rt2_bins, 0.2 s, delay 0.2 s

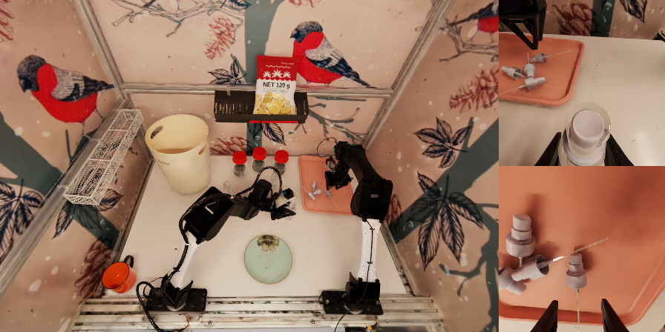R 465 -333 67, -2 0 -100, 11 -99 0, 40. L 337 -120 78, 7 -92 -39, -100 -8 0, 35. Camera -153 78 916, 66 -1 -75, 1 -100 3

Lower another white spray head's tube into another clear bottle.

0 129 128 127 128 128 128 146 127 130 147 128 128 128 218
